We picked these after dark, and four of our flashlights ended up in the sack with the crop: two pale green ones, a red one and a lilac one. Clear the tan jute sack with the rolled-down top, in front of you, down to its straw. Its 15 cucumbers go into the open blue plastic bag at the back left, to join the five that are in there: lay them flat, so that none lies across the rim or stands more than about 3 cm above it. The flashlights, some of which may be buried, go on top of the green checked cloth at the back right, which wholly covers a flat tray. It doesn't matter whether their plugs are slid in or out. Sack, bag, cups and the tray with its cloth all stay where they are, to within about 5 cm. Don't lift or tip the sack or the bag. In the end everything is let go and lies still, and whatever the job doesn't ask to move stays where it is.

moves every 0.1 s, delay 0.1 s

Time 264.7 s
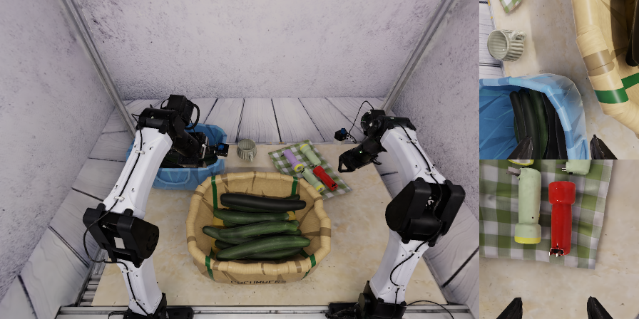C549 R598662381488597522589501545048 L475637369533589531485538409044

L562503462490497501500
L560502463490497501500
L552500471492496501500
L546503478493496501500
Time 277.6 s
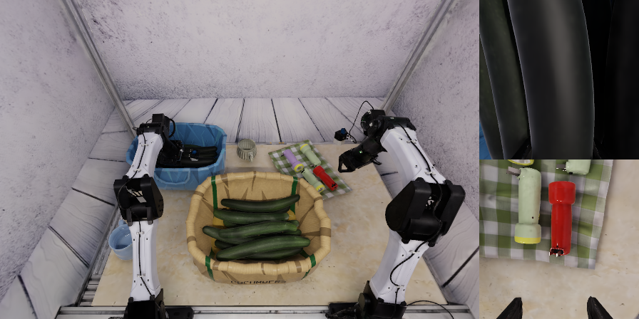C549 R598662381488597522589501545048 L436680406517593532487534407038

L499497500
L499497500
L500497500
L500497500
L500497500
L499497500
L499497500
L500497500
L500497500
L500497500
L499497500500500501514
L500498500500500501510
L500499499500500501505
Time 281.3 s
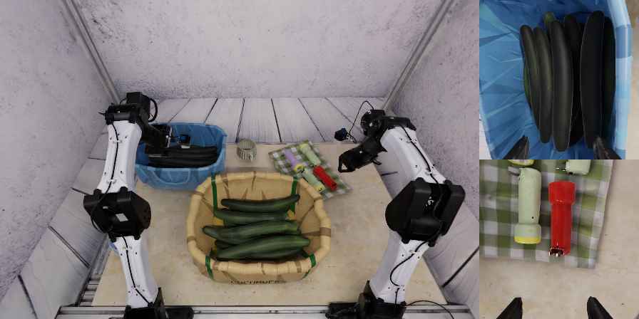C549 R598662381488597522589501545048 L438644389524588541491544411048

L499489500503499500500
L499498502
L500504502
L500505502
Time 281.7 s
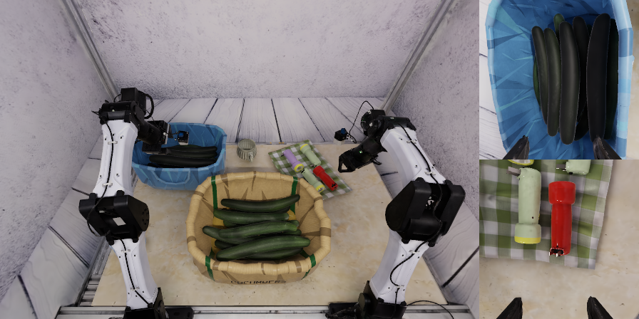C549 R598662381488597522589501545048 L438639389524586545492548413048

L500505502
L500504502
L500504502
L500505502
L500507501
L500508501
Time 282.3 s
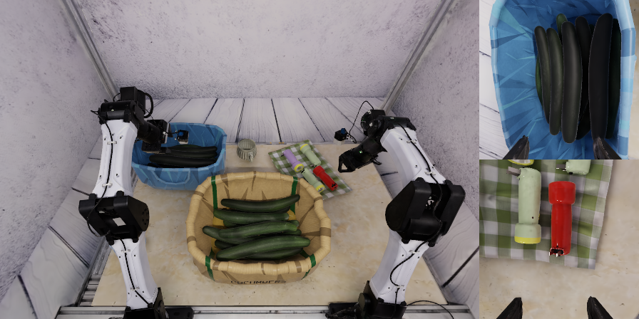C549 R598662381488597522589501545048 L438638389524585546492549413048

L499507501
L499505500
L499502499
hold
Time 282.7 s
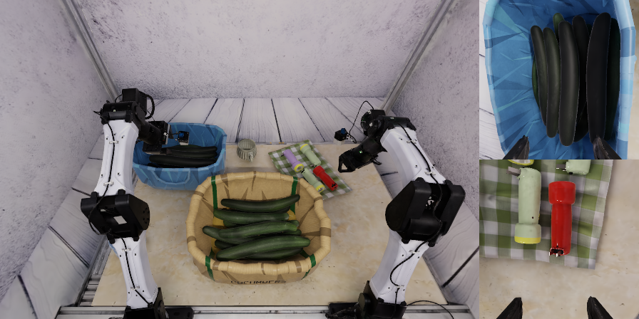C549 R598662381488597522589501545048 L438640390524586545492547412048

hold
L507499493499499500500
L514499487498499499500
L527498475496497499500
L538488466497497499500
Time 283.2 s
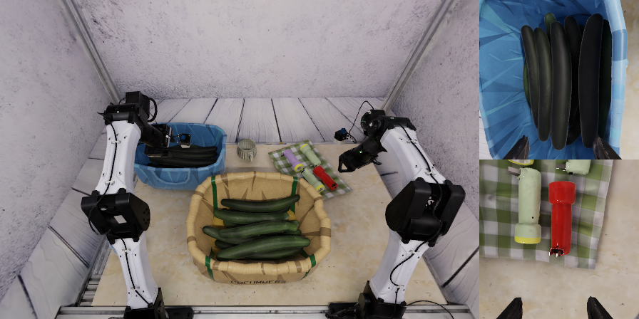C549 R598662381488597522589501545048 L439644387524589539494542409048

L549480456497495498500
L553479452496493498500
L554485448494491498500
L554491447491490498500
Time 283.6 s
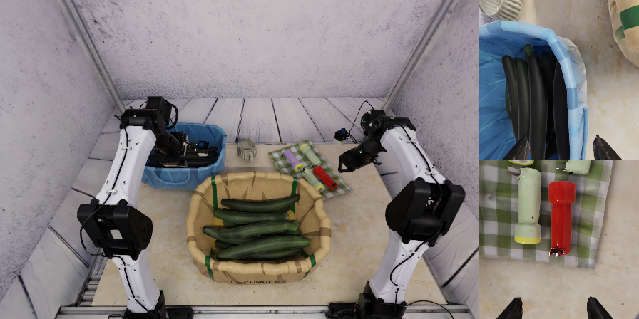C549 R598662381488597522589501545048 L456642374525591533495535407048

L553495446489489498500
L552495445489488497500
L550496444488487497500
L549495443488487498500
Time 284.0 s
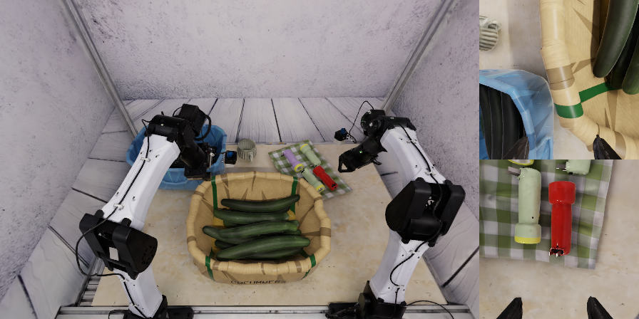C549 R598662381488597522589501545048 L477641358525594524500525403048

L548494445489487498500
L546495446489487498500
L538494453490488498500
L531493460492488498500
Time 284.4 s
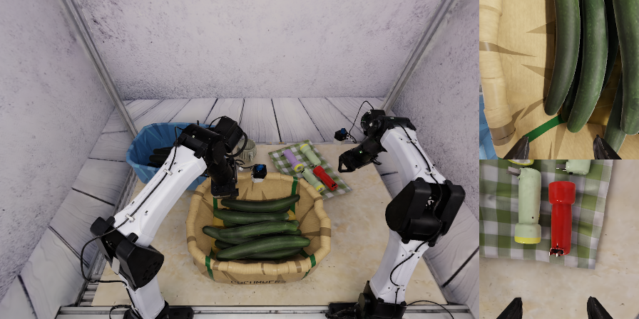C549 R598662381488597522589501545048 L496642341524596514506513401048

L522492471494490498500
L517492480496491498500
L509494489498493498500
L503497495499495499500
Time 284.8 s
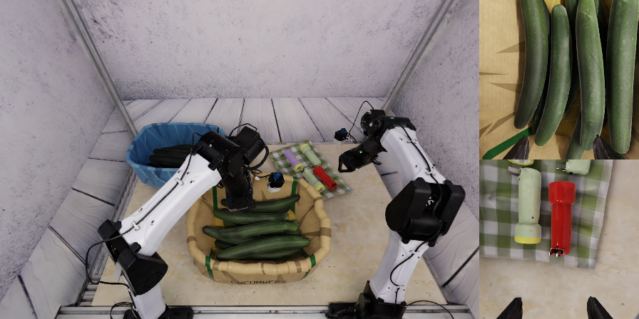C549 R598662381488597522589501545048 L504641331525596509513506401048

L500498499
hold
L500498499
hold
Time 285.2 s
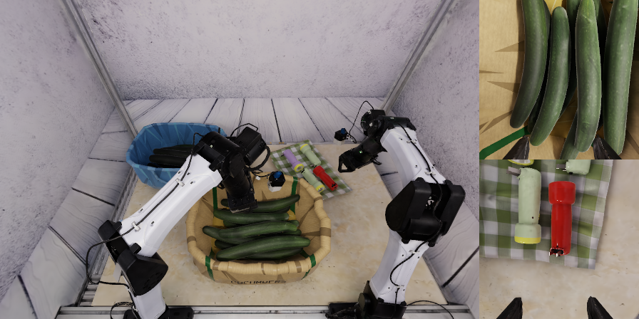C549 R598662381488597522589501545048 L505641331525596509517505402048

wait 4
L499498500
hold
hold
L506502497498499501500
L513506493494498503500
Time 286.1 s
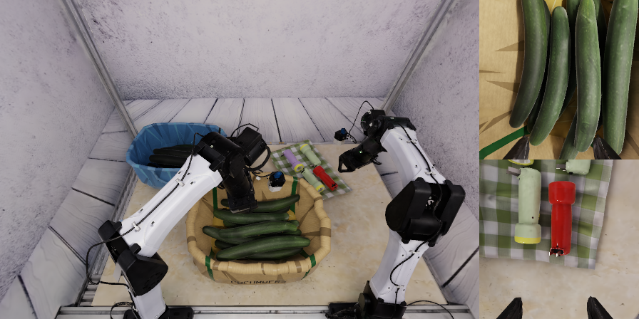C549 R598662381488597522589501545048 L505640330525596509517505402048

L522516488490496504500
L527528485486494505500
L521541485484494508500
L515545487485495510500
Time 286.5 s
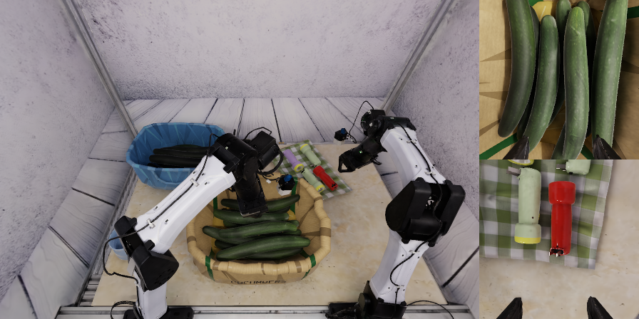C549 R598662381488597522589501545048 L512644327521598504519500402048

L508545490486496511500
L504546491487497512500
L503542492489498509500
L502537493492499506500
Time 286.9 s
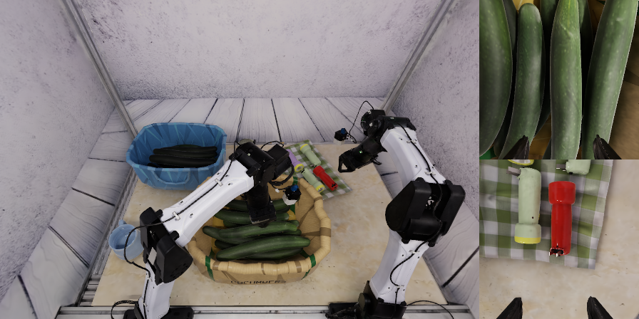C549 R598662381488597522589501545048 L515655325512599494523491403048

L502530494495499503500
L503525496496499501500
L504520496
L504516497
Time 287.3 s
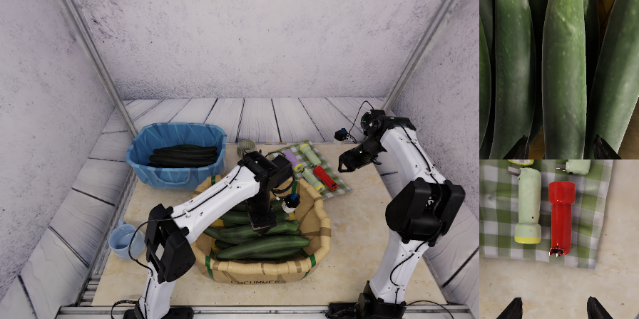C549 R598662381488597522589501545048 L515663324508599490524489404048

L503512496
L502508496
L501505496
L500504495
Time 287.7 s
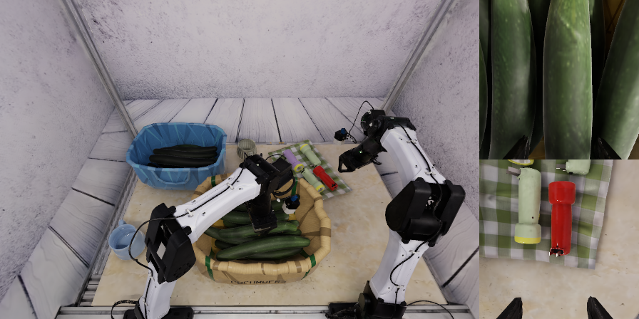C549 R598662381488597522589501545048 L516665325508599491524489404048

L499504495
L499504495
L499503495
L499501497
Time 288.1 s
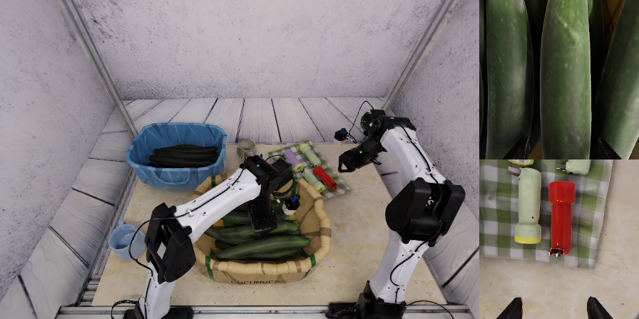C549 R598662381488597522589501545048 L516666324508599489524487404048

hold
hold
hold
hold
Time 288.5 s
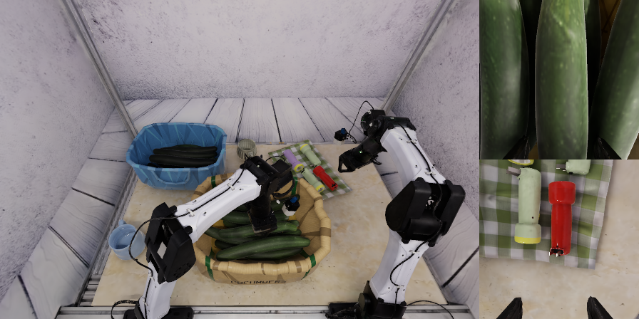C549 R598662381488597522589501545048 L516667323508599488524486404048

L500499500501500500494
L500499500501500500494
L500499500501500500488
L500498500501500500488
L500498500501501500488
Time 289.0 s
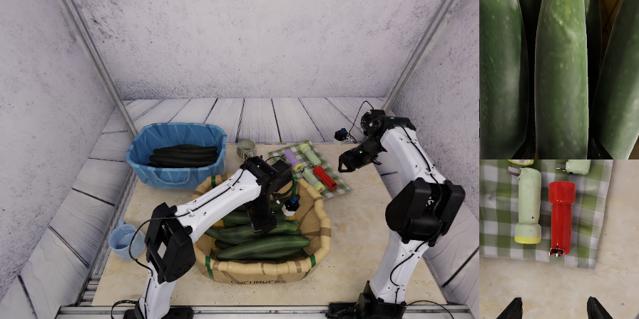C549 R598662381488597522589501545048 L516667323508599488524486404036

L500499500501501500488
L500499500500500500488
L500499500501500500494
L500499500500501500494
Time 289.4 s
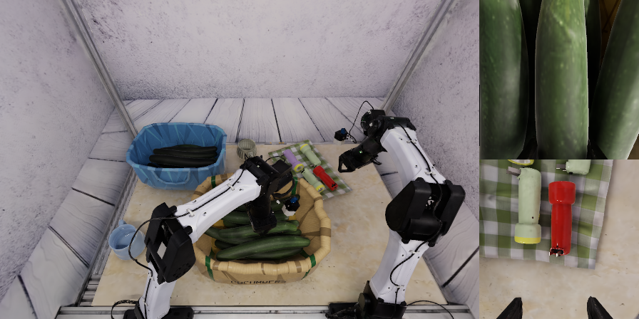C549 R598662381488597522589501545048 L516667323508599488524486404032

L500492501503501500494
L500486501506501499504
L500474501511501498500
L500462502515501497500
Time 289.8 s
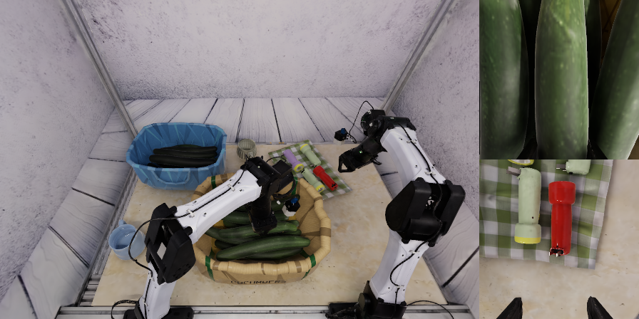C549 R598662381488597522589501545048 L516667323507599490524488404032

L500445503521501494500
L499431505525501491500
L499423508527500490500
L500422510528499489500
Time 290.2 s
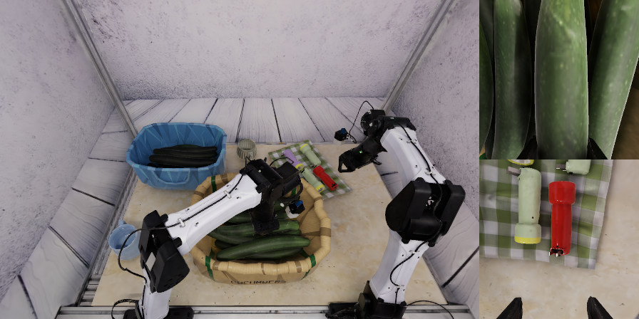C549 R598662381488597522589501545048 L516658321507600504519503402032

L500435511524499491500
L499449512520498492500
L499464513515497494500
L500472513512497494500
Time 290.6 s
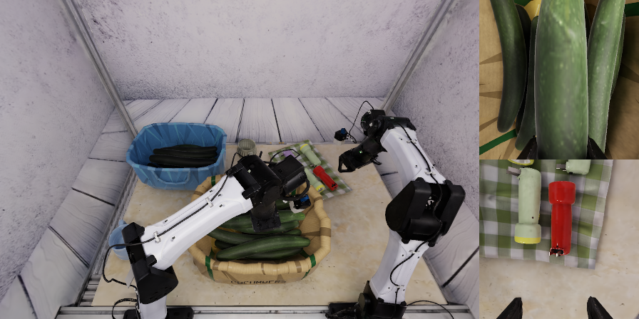C549 R598662381488597522589501545048 L516644320511598519517517403032

L501474513511497493500
L503474513510498492500
L504474513510498492500
L504474512510498491500
